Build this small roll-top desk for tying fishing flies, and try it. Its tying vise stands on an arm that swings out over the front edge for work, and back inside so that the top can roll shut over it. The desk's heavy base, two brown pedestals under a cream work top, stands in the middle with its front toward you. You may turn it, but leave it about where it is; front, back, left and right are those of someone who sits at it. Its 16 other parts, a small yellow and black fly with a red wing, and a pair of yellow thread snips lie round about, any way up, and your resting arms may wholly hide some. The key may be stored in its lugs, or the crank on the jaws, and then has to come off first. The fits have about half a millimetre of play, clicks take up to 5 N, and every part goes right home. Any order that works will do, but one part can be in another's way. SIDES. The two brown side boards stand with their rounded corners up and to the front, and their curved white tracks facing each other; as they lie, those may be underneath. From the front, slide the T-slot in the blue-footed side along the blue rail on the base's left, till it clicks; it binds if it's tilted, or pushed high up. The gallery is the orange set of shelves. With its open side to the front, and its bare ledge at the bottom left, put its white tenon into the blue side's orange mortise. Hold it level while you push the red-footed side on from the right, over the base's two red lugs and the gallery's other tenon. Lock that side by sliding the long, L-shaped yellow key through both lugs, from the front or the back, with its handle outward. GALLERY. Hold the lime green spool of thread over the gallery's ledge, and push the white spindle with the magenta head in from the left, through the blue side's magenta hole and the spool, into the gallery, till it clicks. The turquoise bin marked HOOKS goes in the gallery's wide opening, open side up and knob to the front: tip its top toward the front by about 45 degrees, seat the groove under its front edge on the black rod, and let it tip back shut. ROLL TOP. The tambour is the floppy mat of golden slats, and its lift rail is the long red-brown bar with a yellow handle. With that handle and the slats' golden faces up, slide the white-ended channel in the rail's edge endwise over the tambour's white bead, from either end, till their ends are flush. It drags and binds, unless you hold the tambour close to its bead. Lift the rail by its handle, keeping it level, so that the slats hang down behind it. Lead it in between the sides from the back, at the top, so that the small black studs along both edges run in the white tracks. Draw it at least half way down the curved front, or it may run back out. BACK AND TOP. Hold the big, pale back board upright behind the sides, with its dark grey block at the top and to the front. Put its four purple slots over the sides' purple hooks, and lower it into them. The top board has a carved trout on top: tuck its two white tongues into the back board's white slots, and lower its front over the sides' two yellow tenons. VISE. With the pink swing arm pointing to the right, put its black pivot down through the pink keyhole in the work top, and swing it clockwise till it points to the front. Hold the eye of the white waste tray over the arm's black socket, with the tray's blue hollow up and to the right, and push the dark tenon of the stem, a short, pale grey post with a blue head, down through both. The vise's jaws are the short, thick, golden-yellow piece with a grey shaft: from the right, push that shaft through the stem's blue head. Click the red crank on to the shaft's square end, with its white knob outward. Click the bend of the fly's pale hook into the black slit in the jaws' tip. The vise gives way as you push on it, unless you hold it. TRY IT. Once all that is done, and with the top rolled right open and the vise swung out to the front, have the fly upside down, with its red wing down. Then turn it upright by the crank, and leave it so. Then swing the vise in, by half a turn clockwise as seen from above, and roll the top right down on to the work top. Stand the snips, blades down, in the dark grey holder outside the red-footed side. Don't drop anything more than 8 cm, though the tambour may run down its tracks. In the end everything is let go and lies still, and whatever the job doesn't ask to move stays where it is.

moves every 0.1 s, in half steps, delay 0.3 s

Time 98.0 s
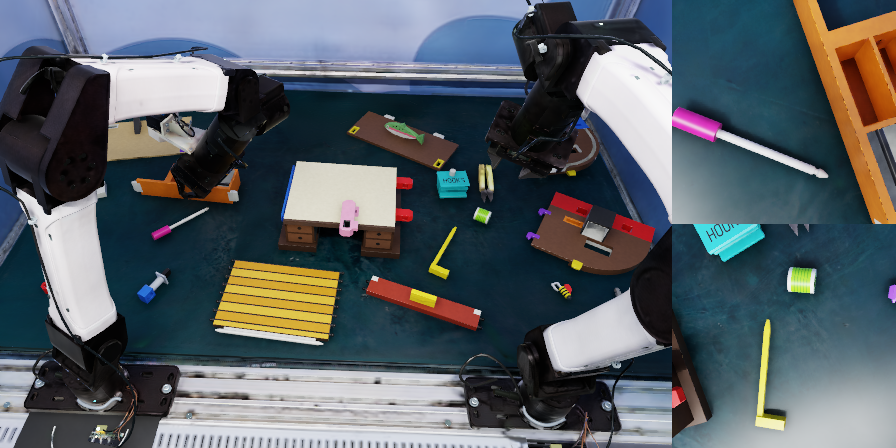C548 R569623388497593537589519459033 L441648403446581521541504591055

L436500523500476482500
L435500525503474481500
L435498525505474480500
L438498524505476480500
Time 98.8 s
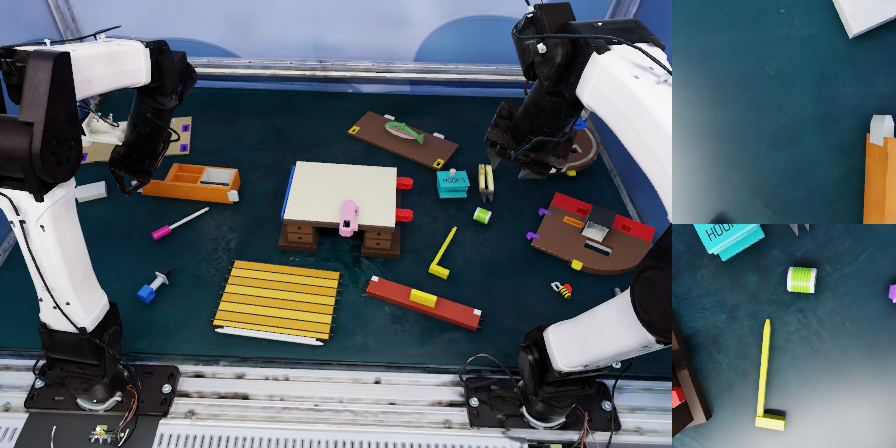C548 R569623388497593536589519459033 L414649405454589500507503600055

L435528525498472482500
L442528528499474483500
L448532539500474482500
L461536546499476483500
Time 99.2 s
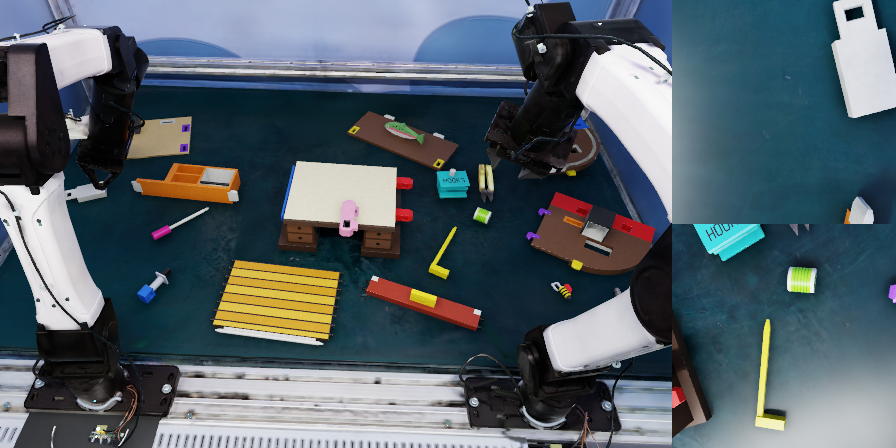C548 R569623388497593536589519459033 L402649408461592496490500600055

L469538550501478484500
L479534538499482486500
L496530531499488489500
L506526532500492492500
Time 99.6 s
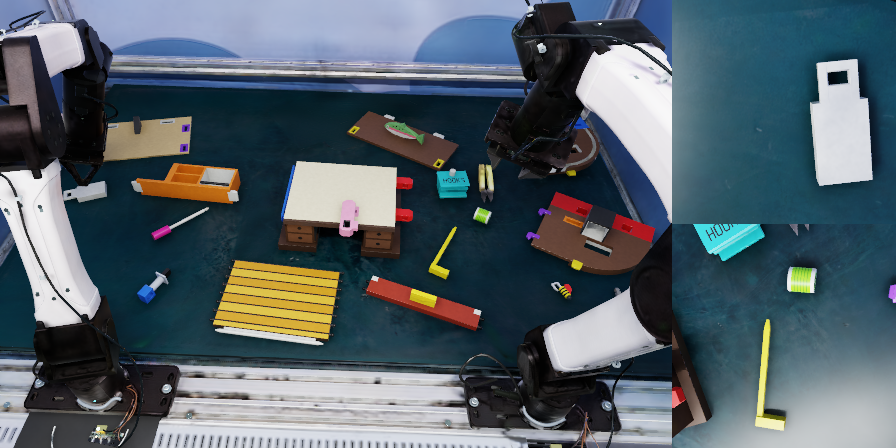C548 R569623388497593536589519459033 L391652414469595492475500597055

L512528532498494493500
L513528531497494494500
L514528526497496494500
L514526523497496494500
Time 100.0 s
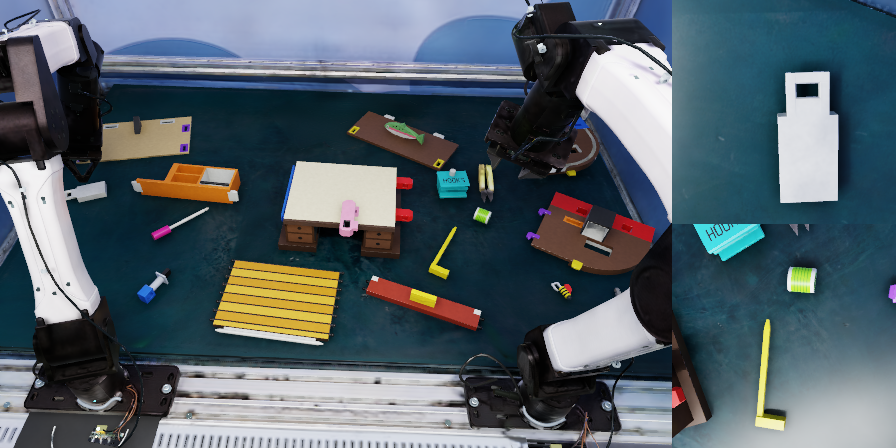C548 R569623388497593536589519459033 L389654418472595491471500596055

L514524523497498494500
L515526525
L517526520
L516524515
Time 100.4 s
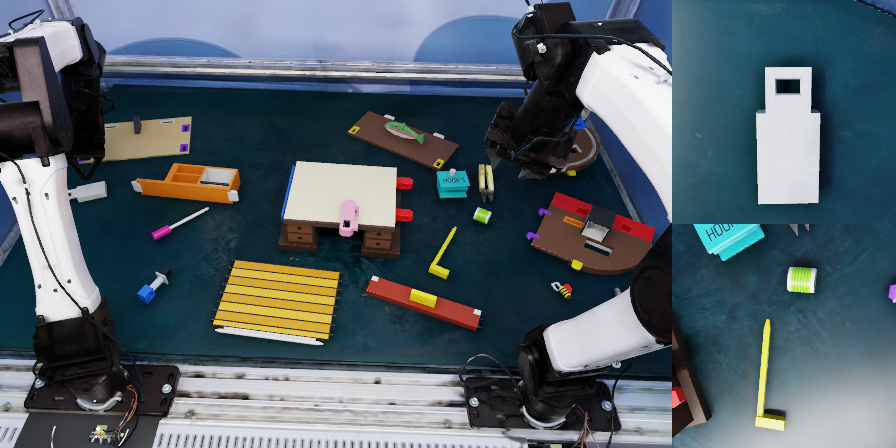C548 R569623388497593536589519459033 L389656421473596490468501595055

L515522511
L513520509
L512520511
L513520509
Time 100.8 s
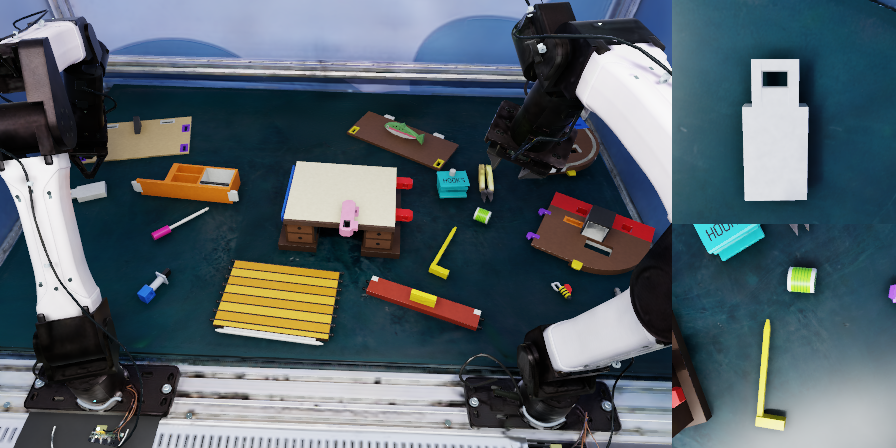C548 R569623388497593536589519459033 L389657422473596490468501595055

L512518508
L509510505
L503502503
hold
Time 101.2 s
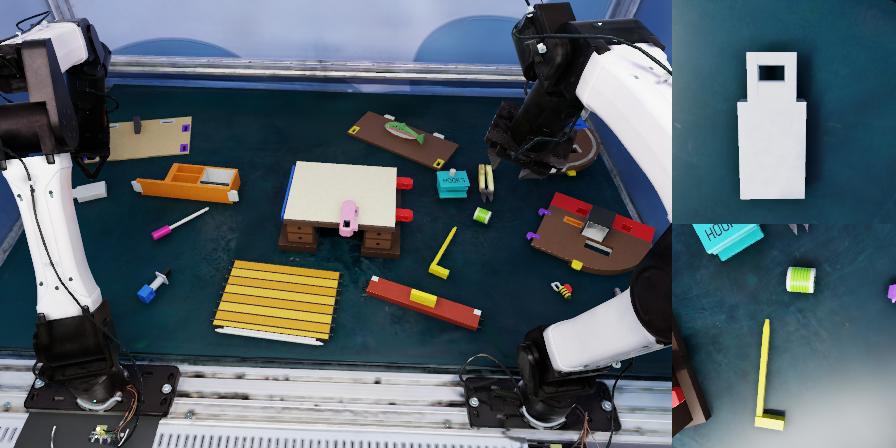C548 R569623388497593536589519459033 L390658423474596489468502595055

hold
hold
L483512492500498500500
L467526489
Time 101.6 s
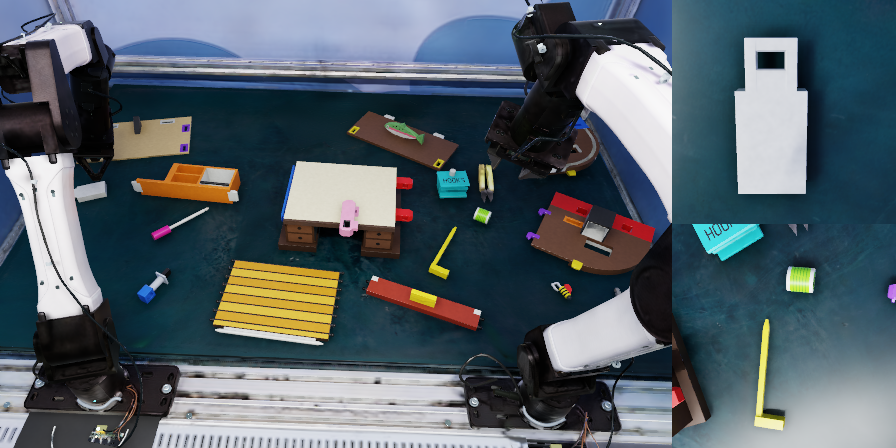C548 R569623388497593536589519459033 L391659424475596489468503595055

L460536485
L454540483
L463528491
L476526497
L485528502
L487532499
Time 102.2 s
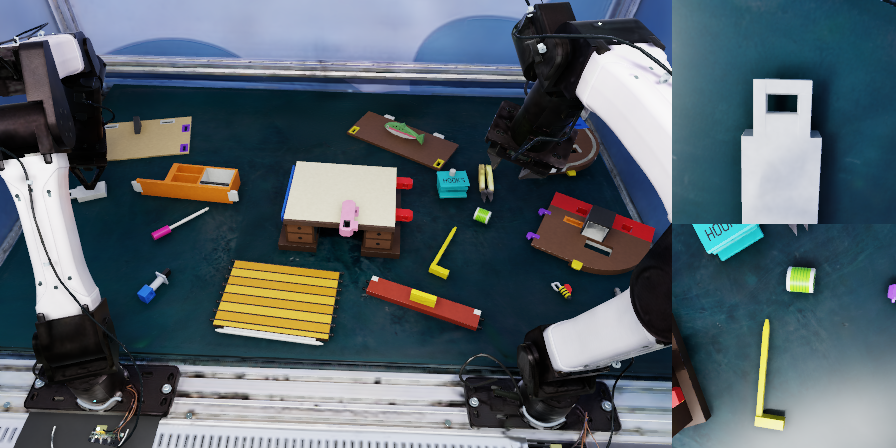C548 R569623388497593536589519459033 L386664421475596487466504594055

L486532498
L484532497
L484532494
L484532494
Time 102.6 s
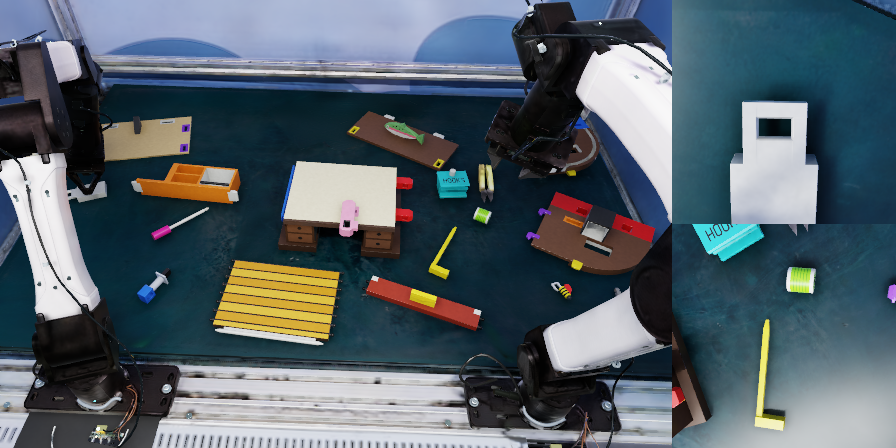C548 R569623388497593536589519459034 L385666421475596489467502594055

L487532494
L487528494
L490524493
L490518493
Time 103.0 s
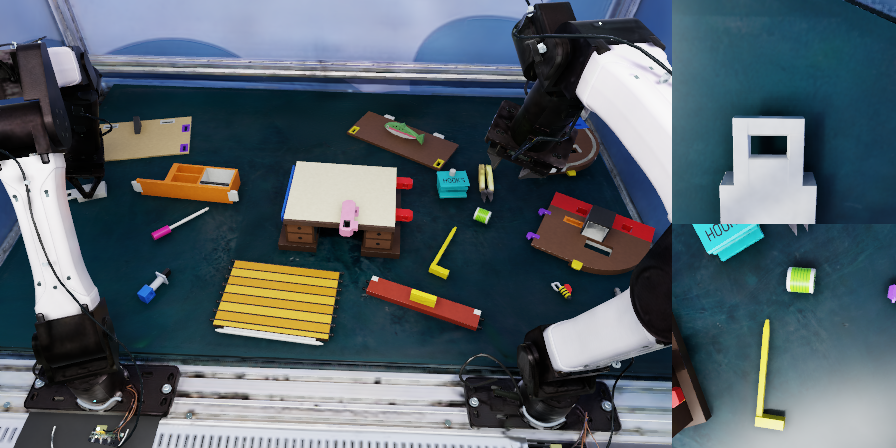C548 R569623388497593536589519459034 L384669421475596489467502594055

L490516493
L491516492
L491516492
L493514493
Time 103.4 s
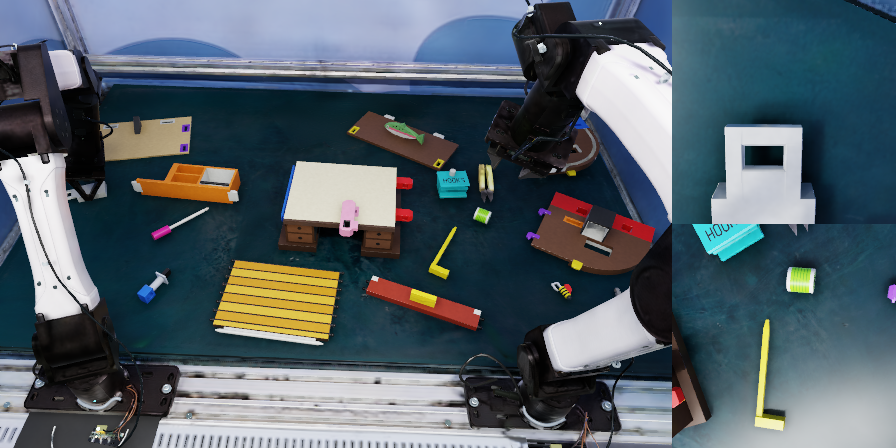C548 R569623388497593536589519459034 L384670422475596490467501594055

L496508496
hold
hold
hold
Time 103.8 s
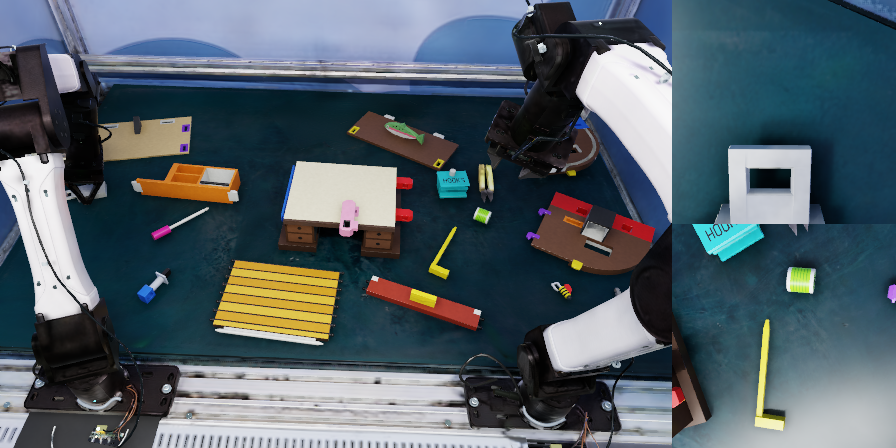C548 R569623388497593536589519459034 L383672421475596489467503594055

hold
L500498500501500501460
L500498500500498500460
L501498499500498500465
